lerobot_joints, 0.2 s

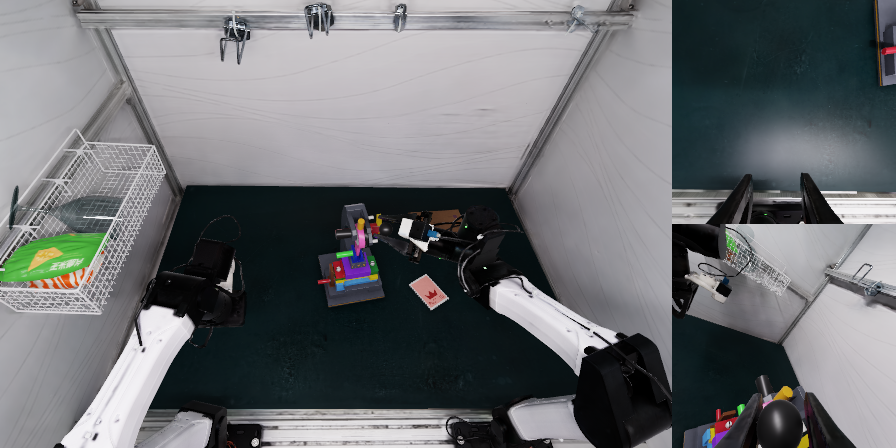R joints 20 80 52 27 -50 -35, 333 -48 319, 35 94 -1, 78 -28 56, 32. L joints -12 60 60 -70 -4 -12, 215 272 180, 34 0 -94, 1 -100 0, 40. Camera -121 56 877, 64 -1 -77, -1 -100 1
{"right_j1.pos": 19.6, "right_j2.pos": 79.6, "right_j3.pos": 52.3, "right_j4.pos": 26.6, "right_j5.pos": -50.0, "right_j6.pos": -34.8, "right_grip.pos": 35, "left_j1.pos": -12.3, "left_j2.pos": 59.9, "left_j3.pos": 60.0, "left_j4.pos": -70.1, "left_j5.pos": -4.1, "left_j6.pos": -11.9, "left_grip.pos": 43}

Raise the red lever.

{"right_j1.pos": 18.2, "right_j2.pos": 83.3, "right_j3.pos": 58.2, "right_j4.pos": 24.6, "right_j5.pos": -51.5, "right_j6.pos": -19.0, "right_grip.pos": 36, "left_j1.pos": -12.3, "left_j2.pos": 59.9, "left_j3.pos": 60.0, "left_j4.pos": -70.1, "left_j5.pos": -4.1, "left_j6.pos": -11.9, "left_grip.pos": 43}
